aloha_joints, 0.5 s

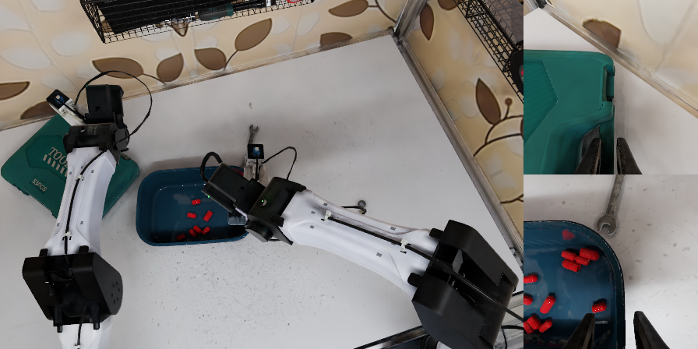R joints 40 117 85 -40 15 53, 374 -44 64, 40 1 -92, -25 -96 -12, 36. L joints -13 163 153 -48 -34 -42, 646 260 48, 57 46 -68, 63 -77 1, 18. Camera 159 -4 768, 35 -10 -93, -29 -96 0
[-0.235, 2.851, 2.666, -0.832, -0.593, -0.735, 0.19, 0.705, 2.038, 1.483, -0.696, 0.264, 0.931, 0.38]

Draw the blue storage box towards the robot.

[-0.233, 2.860, 2.685, -0.847, -0.591, -0.739, 0.00, 0.705, 2.039, 1.483, -0.697, 0.264, 0.931, 0.00]
